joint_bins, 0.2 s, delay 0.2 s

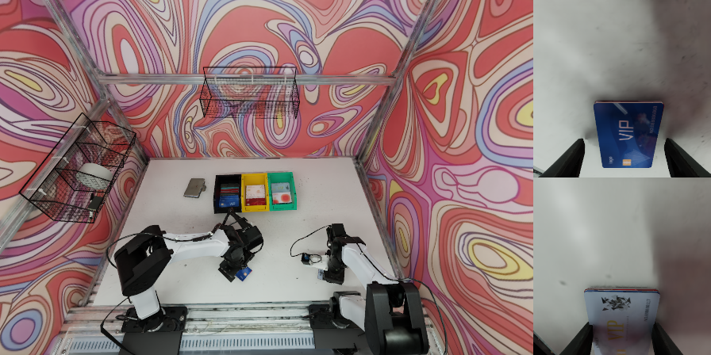R joints 1 67 26 -51 1 -73, 139 -301 14, 0 0 -100, 96 -29 0, 53. L joints -59 105 62 -48 0 -108, 163 41 20, -1 0 -100, 77 -64 -1, 71. Camera -127 -58 908, 63 -1 -77, -1 -100 0

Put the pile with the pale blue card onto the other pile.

157 130 135 124 128 165 138 135 116 121 124 127 155 202
